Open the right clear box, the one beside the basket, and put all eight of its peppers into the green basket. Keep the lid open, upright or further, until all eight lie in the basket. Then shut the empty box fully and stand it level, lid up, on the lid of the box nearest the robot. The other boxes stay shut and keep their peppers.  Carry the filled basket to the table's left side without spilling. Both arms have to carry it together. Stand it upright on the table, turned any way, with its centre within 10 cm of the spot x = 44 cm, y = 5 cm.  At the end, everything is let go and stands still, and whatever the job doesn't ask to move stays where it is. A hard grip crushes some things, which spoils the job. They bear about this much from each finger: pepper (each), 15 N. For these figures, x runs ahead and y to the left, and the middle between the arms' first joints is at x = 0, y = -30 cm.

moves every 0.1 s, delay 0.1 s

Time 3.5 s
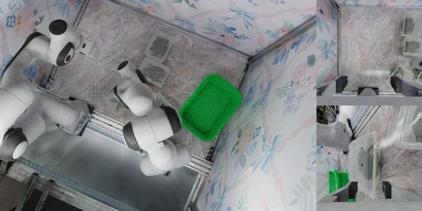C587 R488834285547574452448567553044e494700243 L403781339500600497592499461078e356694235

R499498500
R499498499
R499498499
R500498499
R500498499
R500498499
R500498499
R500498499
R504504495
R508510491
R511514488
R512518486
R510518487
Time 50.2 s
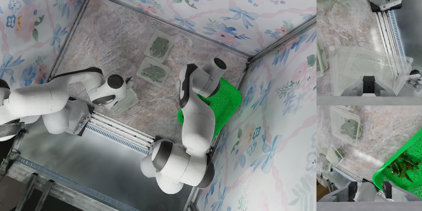C587 R546801288464587465593538499045e521690217 L446812282490599486437483424000e363687261

R598510527512464496500 L507526488500497501500
R597510527512464497500e497521563 L506524489500497501500
R595510528512464498500e504524561 L505520490500497500500
R593511529512465499500 L505517490500497500500
R589513529513466501500 L504514490
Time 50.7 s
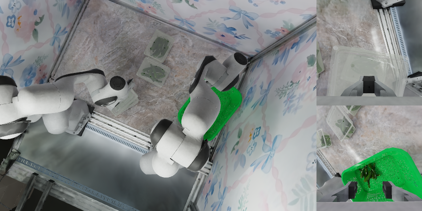C587 R578802298480594474584530545045e520694232 L447816282490599486437483424000e368687263

R586516529513466501500 L504513490
R574524522510472501500 L504512490
R563532515506477501500 L504512490
R546544504502485501500 L503511492
R533553497499491500500 L503509495
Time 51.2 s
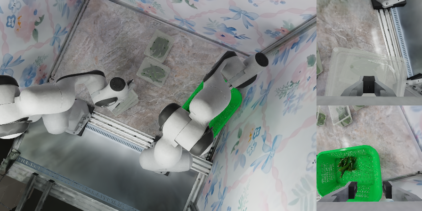C587 R602806304485598485564521573045e525702245 L447818280491599486438483423000e369687263

R524559491498495500500 L502506498
R519561487498496500500 L501505498
R514546489498497500500 L500505499
R511531492498497501500 L500505499
R507518495 L500505499
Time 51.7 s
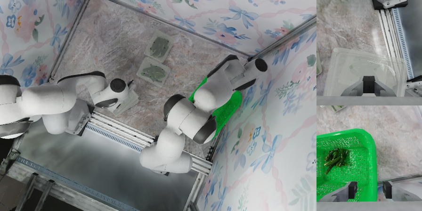C587 R607822301486598483563522575045e529708253 L448818280491599486439484423000e370687263

R506510498 L500505499
R506507499 L500505499
R506507499 L500505499
R506507499 L500505499
R505506500 L500505499
